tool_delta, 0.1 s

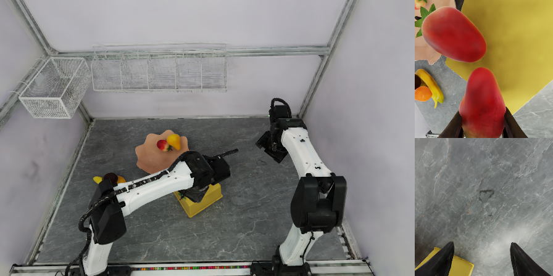R 238 727 520, 0 95 31, 75 21 -63, 66. L -78 746 369, -28 90 32, 82 40 -41, 39. Camera 892, 0 77 63, 100 1 0

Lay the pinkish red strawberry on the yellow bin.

R500500500500500500501 L499501509498503506496
